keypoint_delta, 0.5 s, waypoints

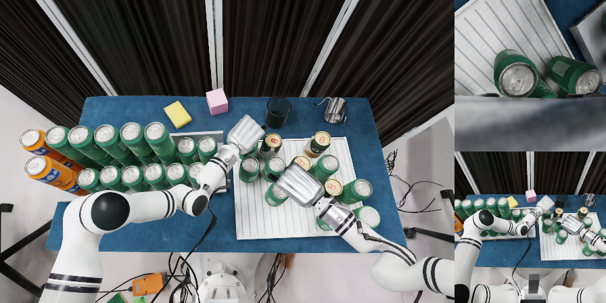R 169 695 181, -23 96 15, -80 -27 54, 75, tips -27 81 134, -36 142 143, -42 84 99, -60 84 95, -65 80 62. L 73 718 335, 20 96 18, 73 -27 62, 86, tips 19 76 138, 31 149 143, 34 83 89, 46 79 72, 62 74 65. Camera 861, 0 93 38, 100 0 0

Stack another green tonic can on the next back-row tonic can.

R500500500506502496494498504i500500500r500500500 L500538500504499503495502497t500500500i500500500
